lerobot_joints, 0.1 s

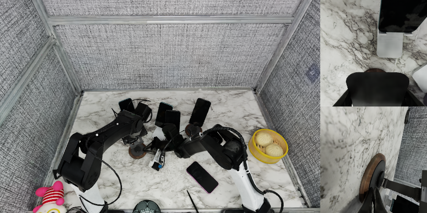R joints 44 130 67 29 -36 -112, 312 132 19, 7 88 -47, 3 46 89, 0. L joints -26 100 70 -46 -19 -54, 350 192 96, 35 19 -92, 50 -87 1, 67. Camera -140 57 896, 64 0 -77, -1 -100 -1
{"right_j1.pos": 43.9, "right_j2.pos": 130.4, "right_j3.pos": 67.1, "right_j4.pos": 28.8, "right_j5.pos": -36.3, "right_j6.pos": -112.0, "right_grip.pos": 0, "left_j1.pos": -26.3, "left_j2.pos": 99.8, "left_j3.pos": 70.2, "left_j4.pos": -46.4, "left_j5.pos": -19.0, "left_j6.pos": -54.0, "left_grip.pos": 73}

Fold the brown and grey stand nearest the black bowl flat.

{"right_j1.pos": 43.8, "right_j2.pos": 131.6, "right_j3.pos": 66.3, "right_j4.pos": 25.3, "right_j5.pos": -35.3, "right_j6.pos": -111.9, "right_grip.pos": 0, "left_j1.pos": -30.1, "left_j2.pos": 98.3, "left_j3.pos": 63.7, "left_j4.pos": -42.0, "left_j5.pos": -23.9, "left_j6.pos": -57.1, "left_grip.pos": 56}
